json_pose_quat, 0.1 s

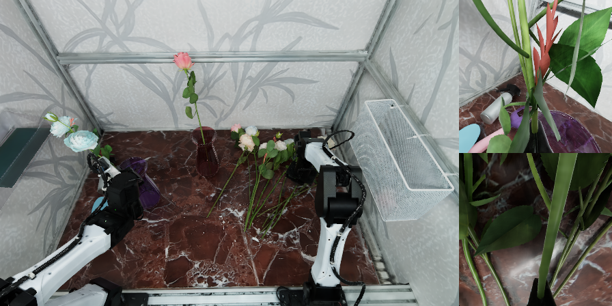R 411 -330 30, 3 -5 -100, -56 -82 2, 1. L 348 301 235, 86 48 -18, 51 -81 27, 1. Camera -114 -51 882, 63 -1 -78, -2 -100 0
{"right": {"position": [0.411, -0.330, 0.030], "rotation": [0.018, 0.955, -0.295, 0.023], "gripper": 0.001}, "left": {"position": [0.348, 0.301, 0.235], "rotation": [0.076, -0.707, -0.296, -0.638], "gripper": 0.001}}

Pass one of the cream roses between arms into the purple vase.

{"right": {"position": [0.426, -0.337, 0.090], "rotation": [0.036, 0.949, -0.295, 0.109], "gripper": 0.000}, "left": {"position": [0.349, 0.301, 0.234], "rotation": [0.066, -0.699, -0.303, -0.644], "gripper": 0.031}}
